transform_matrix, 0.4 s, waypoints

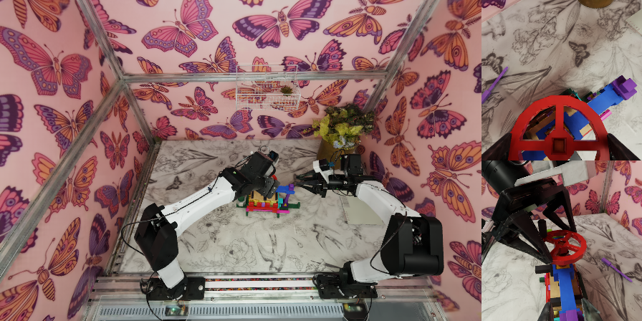R 312 -154 227, 17 97 -16, 98 -18 1, 23. L 327 -29 212, 53 -43 -73, -64 -76 -2, 82. Camera -120 61 885, 63 1 -78, -1 -100 -2
right matrix: 0.024 0.984 0.174 0.312 0.163 -0.176 0.971 -0.154 0.986 0.005 -0.165 0.227; gripper: 0.023
left matrix: 0.553 -0.645 0.528 0.327 -0.484 -0.764 -0.427 -0.029 0.679 -0.019 -0.734 0.212; gripper: 0.082

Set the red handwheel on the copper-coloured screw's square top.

right matrix: 0.025 0.985 0.172 0.312 0.163 -0.174 0.971 -0.154 0.986 0.004 -0.165 0.226
left matrix: 0.556 -0.639 0.531 0.328 -0.481 -0.769 -0.422 -0.029 0.678 -0.020 -0.735 0.207; gripper: 0.041
